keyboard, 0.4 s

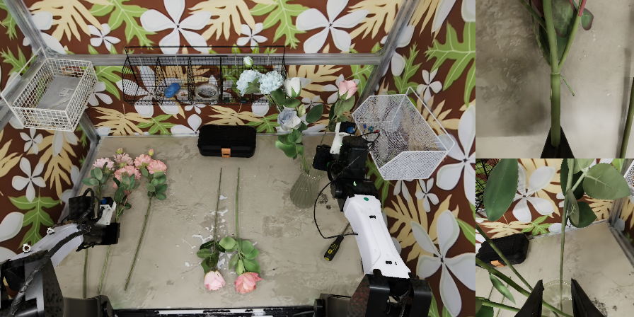R 264 621 527, -4 44 90, 97 24 -7, 30. L -418 869 358, 5 93 36, 100 -5 0, 2. Camera 899, 0 78 62, 100 0 0

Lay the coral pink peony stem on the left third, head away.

R> x1 L> x1
